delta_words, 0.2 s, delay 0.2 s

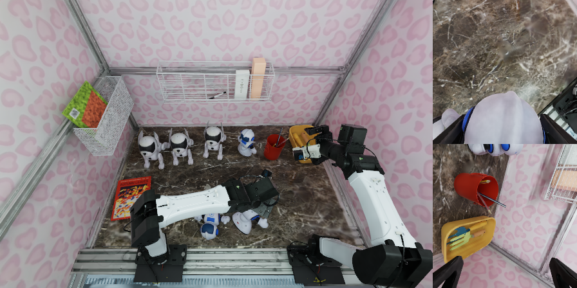R 368 591 475, -20 55 81, -25 -83 50, 96. L 155 706 276, 42 85 33, 79 -16 -59, 77. Camera 884, -1 79 62, 100 1 0

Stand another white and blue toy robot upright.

R right 0 tipaway 0 open 1 L right 3 up 42 near 9 tipaway 13 cw 8 tipright 18 close 22
